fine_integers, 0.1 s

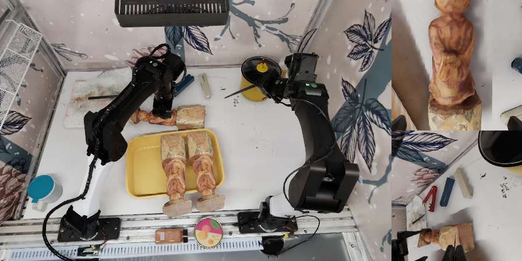R 409 -284 262, 70 41 -59, -21 -67 -71, 1. L 420 44 133, 20 3 -98, 97 -13 20, 90. Camera -129 -45 883, 50 -3 -86, -4 -100 1
40892,-28447,26207,-22526,6334,-8228,117,42033,4395,13317,22640,19960,2585,8955

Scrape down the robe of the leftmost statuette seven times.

40183,-28189,26382,-22397,6081,-8219,0,41776,3671,12245,22734,20179,2807,8996
